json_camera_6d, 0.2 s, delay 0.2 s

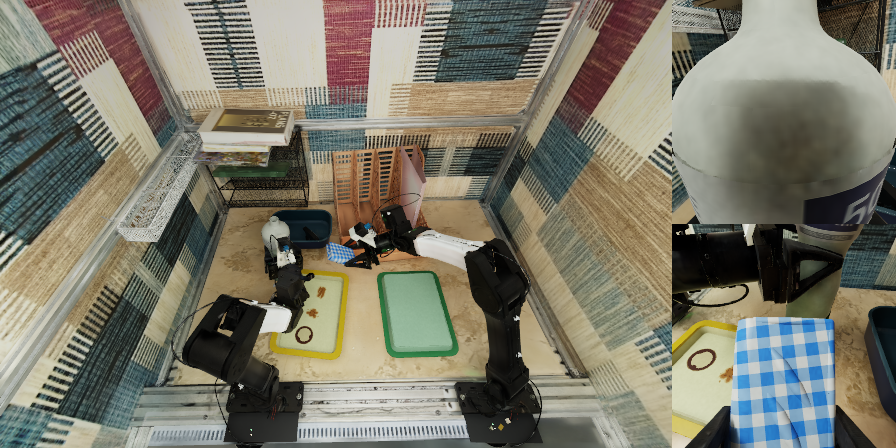R 34 97 881, -93 33 14, -16 -73 66, 59. L -179 69 871, -41 -68 60, 90 -23 36, 66. Camera 882, -3 -66 -75
{"right": {"position": [0.034, 0.097, 0.881], "rotation": [-0.325, -0.596, -0.734, -0.157, -0.731, 0.664], "gripper": 0.059}, "left": {"position": [-0.179, 0.069, 0.871], "rotation": [0.103, -0.694, -0.713, 0.904, -0.233, 0.358], "gripper": 0.066}}

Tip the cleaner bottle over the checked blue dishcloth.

{"right": {"position": [0.034, 0.097, 0.881], "rotation": [-0.324, -0.596, -0.735, -0.158, -0.732, 0.663], "gripper": 0.019}, "left": {"position": [-0.130, 0.075, 0.841], "rotation": [0.140, -0.659, -0.739, 0.948, -0.126, 0.292], "gripper": 0.026}}
